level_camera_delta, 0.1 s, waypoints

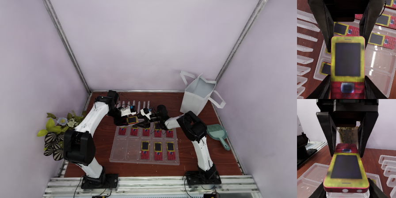R -63 755 447, -98 1 -22, -22 2 98, 54. L -123 728 432, 47 88 8, 21 -3 -98, 52. Camera 903, 2 76 65, 100 -3 0

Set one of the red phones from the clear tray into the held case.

R500497499501500501459 L501497502501499500460
